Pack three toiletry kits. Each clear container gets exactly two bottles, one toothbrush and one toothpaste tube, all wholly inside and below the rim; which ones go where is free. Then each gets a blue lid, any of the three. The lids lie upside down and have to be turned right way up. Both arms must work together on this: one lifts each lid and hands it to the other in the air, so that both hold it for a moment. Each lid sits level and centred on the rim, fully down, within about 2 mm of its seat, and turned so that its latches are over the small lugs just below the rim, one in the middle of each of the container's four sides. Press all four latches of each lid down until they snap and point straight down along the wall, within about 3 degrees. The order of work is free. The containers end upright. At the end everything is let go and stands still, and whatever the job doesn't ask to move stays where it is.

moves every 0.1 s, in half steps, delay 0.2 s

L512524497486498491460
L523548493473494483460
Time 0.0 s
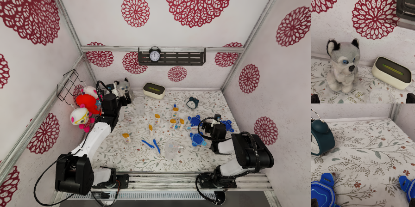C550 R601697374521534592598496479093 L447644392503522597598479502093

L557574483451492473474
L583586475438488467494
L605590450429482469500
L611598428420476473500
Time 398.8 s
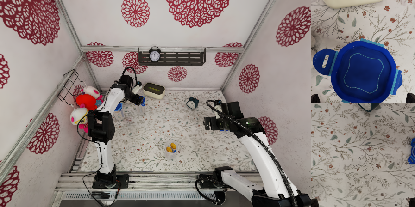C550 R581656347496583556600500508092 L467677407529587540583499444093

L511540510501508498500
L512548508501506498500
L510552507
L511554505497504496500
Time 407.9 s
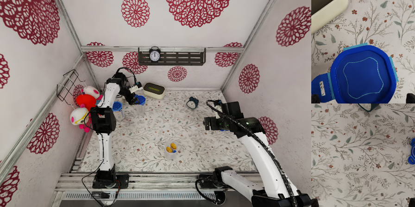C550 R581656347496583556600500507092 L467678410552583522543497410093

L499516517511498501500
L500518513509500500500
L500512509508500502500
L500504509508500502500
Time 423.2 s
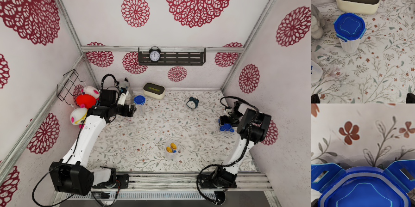C550 R636717376499600505599501490085 L462653371538570560591482463093

R485422508510504498490 L637484425397496403500
R478436514514504498490 L631474418389498408500
R466456517516504499490 L620462415382500418500
R457470517516504499490 L610456412376502426500
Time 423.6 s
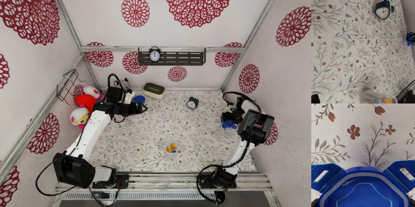C550 R636706377501600509599500489085 L482651363568564536572434480093

R441478517522506499490 L594450412373506436500
R434476522529508500490 L583446413371510446500
R410462526540510503490 L565450427384512459500
R393446536553510505490 L553456439398514468500
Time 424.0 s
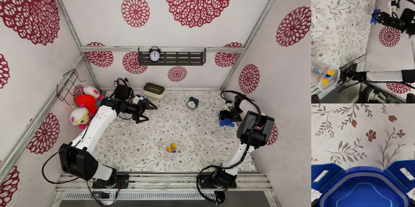C550 R629702378501599515599500489085 L498644352588547505545413522093

R364432531566508511490 L536472457424512478500
R346420527576506518490 L523484469445510485500
R339410517579502528490 L514494484466506493500
R337402512582498536490 L507502494479504497500
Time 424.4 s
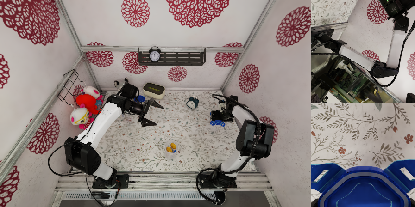C550 R613697378500595532599504490085 L506639345594532485535422552093

R340392507583492545490 L504506497486504498500
R339386499580488551490 L503510499487504499500
R345374491576482560490 L503510499487504499500
R349364482571478564490 L503510499488504497500
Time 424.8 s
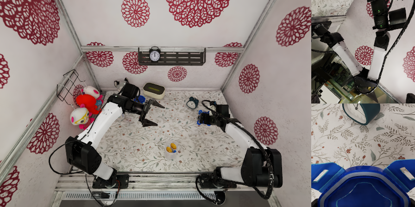C550 R582685373482574565597522502085 L507637343594528481534426558093

R357356470564472570490 L504510497488504497500
R358350458561468573490 L504510497488504497500
R365348443553462576490 L501510498490502498500
R370346428546458577490 L501510498492502498500
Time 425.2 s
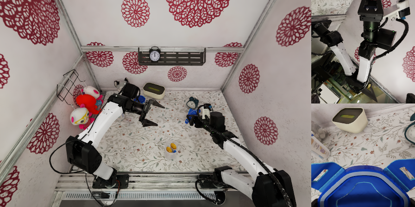C550 R558670366455542578586545526085 L507637343594527480534426559093

R381352415538452575490 L499508497
R387360403530448574490 L499508497
R405386402520450565490 L498508499
R421408405513452557490 L498504499
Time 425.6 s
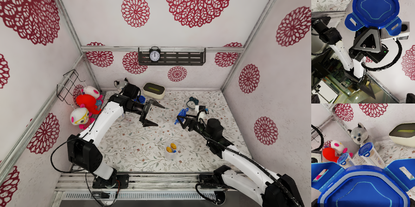C550 R537653354428509569558562553085 L508637343594526478533427560093

R446442431506466538490
R463470452502476525490
R483480474501488516490
R493488488501494512490
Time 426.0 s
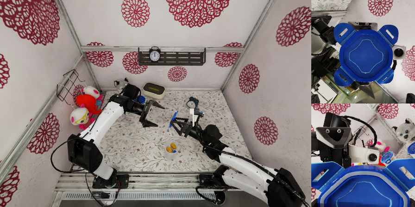C550 R524643341414489549529569566085 L507638343594526478534428561093

R500490496502498510490
R499490497503500508490
R501492498501500507490
R501492498502500505490
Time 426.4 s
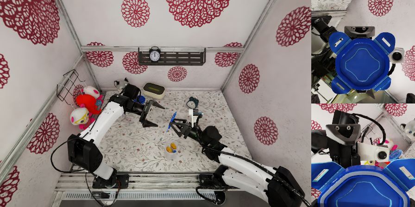C550 R522642339412486546524570567085 L507638343594526478534428561093

R501494498
R500496500
hold
hold
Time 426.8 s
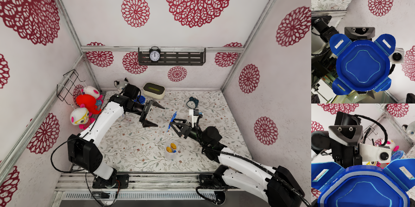C550 R523642339412485546523570567085 L507638343594526478534428561093

hold
hold
hold
L506500505502498501500
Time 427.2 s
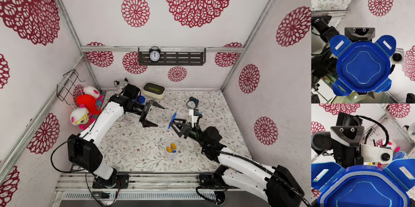C550 R522641339412484545522570568085 L507638343594526478534428561093

L512500508
L521502512504496500500
L531504510506494501500
L540508508506494501500
L544504505506494501500
L543494503510494498500
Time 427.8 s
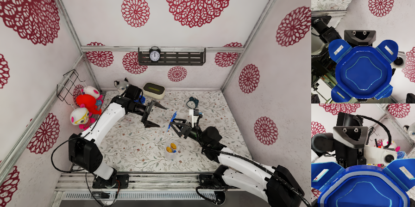C550 R522641339412484545522570568085 L511640343594526477534430562093

L538490500510494498500
L531488499510494498500
L529486498510494498500
L523486498510494498500
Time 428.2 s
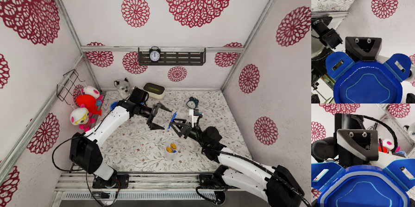C550 R522641339412484545522570568085 L516643341594527477535431563093

L521486497510496498500
L515486496508496497500
L515486492508500497500
R497500496 L511486490508500497500
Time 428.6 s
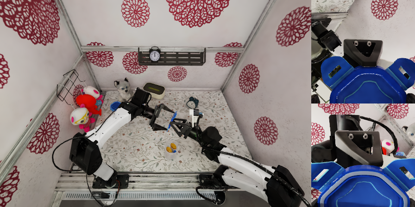C550 R523641339413484547523570567085 L520644341594527478535431563093

R498500495 L511486490508502497500
R498500495 L511486490508502497500
R498500495 L511486490508502497500
R497500496 L511486490508502497500
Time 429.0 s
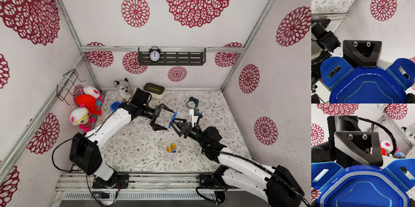C550 R523641339413484547523571567085 L520644341594527479535431563093

R497500496 L510486489506502496500
R496502498 L509488491505502498500
R496504498 L508490493504502497500
R496504498 L503490493504504497500
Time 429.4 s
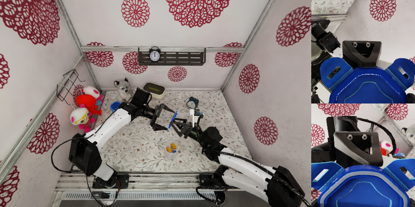C550 R523641339413483547523570567085 L521644341594528480534430563093

R495504497 L499492493504504497500
R496504498 L494492493504504497500
R496504498 L487492494504506497500
R496504498 L478490499504506497500
R496502498 L473488501
L472484507
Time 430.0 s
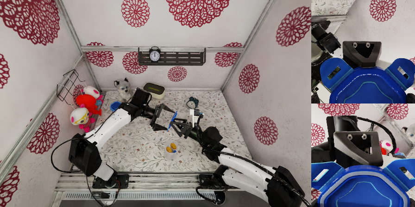C550 R523641339413484546523570567085 L520644341594528480535429562093

R502498505 L473480511500502496500
R504496506 L476482518
R504494506 L482486520502496496500
R503494504 L488490516
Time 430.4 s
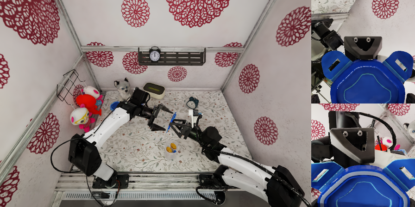C550 R522642338412485545522571567085 L517643340593528478536429560093

R503494504 L491492515
R503494504 L491492515
R503494504 L491492515
R504494502 L492492512
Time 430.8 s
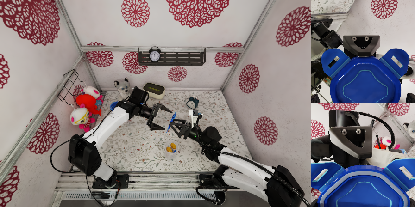C550 R522642338412485545522571567085 L517643341593528478535429560093

R502494501 L497492507
R502494501 L501494503
R502494501
R500494500
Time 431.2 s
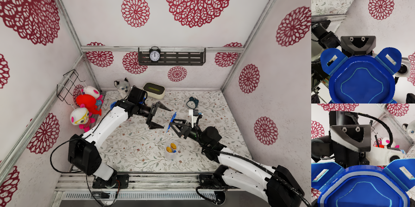C550 R522642339412485545522571567085 L515642342594527480534428560093

R500496500
R500496500
hold
hold
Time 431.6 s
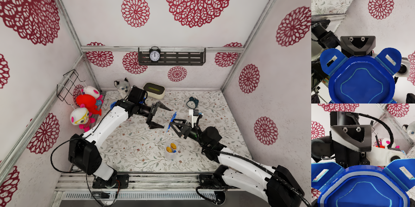C550 R522642339412484546522570567085 L516642342594527479534428560093

hold
L504500500
L512500499
L517502492
L523504489498502499500
L518506491
L511510494
L504512500
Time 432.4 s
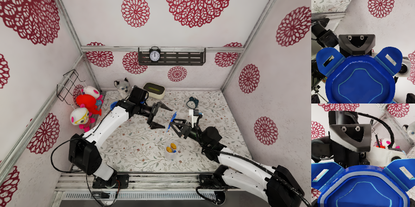C550 R522642339412484546522570567085 L517641342594526478534428560093

L503514499
L503514499
L503514499
L503510499
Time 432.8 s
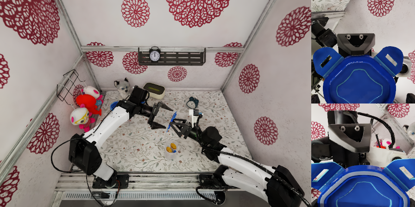C550 R522641339412484546522570568085 L518641341594525478534428560093

L503506499
hold
hold
hold
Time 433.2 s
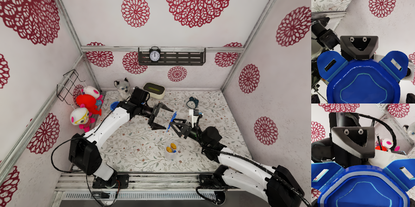C550 R522641339412484546522570568085 L518642341594526478534429561093

hold
hold
hold
L501496498
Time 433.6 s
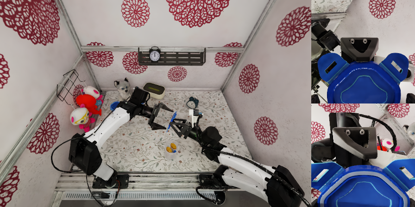C550 R522641339412484546522570568085 L518643341594526478534429561093

L503496499
L505496498502498501500
L509496500
L512496499
L513496495
L511496494
L510494493
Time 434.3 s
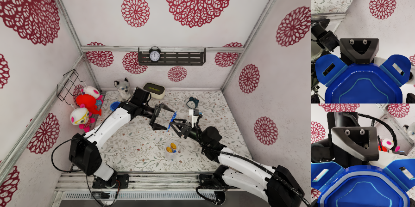C550 R522641339412484546522570568085 L520643341594527479535429561093

L506492496
L502492496
L499492497
L499492497
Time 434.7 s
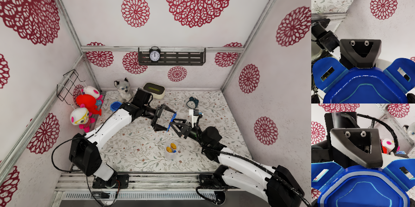C550 R522641339412484546522570568085 L522644340594527478535429562093

L499490497
L499490497
L499492497
L498492499
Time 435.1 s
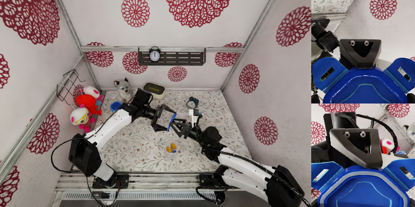C550 R522641339412484546522570568085 L522644340594527479535429562093

hold
hold
L500500500500502500485
L500500500500502500485
